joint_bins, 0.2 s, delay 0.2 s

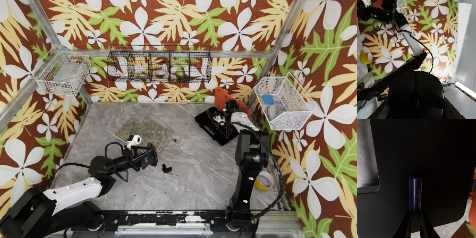R joints -4 118 91 -46 4 -43, 459 -347 56, 27 -10 -96, 57 -78 25, 12. L joints -32 68 17 72 41 -105, 199 46 275, 23 -94 26, -4 26 97, 57. Camera -118 -57 882, 63 -1 -78, 0 -100 1

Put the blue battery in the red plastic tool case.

128 129 127 130 130 128 15 128 128 128 128 128 128 82
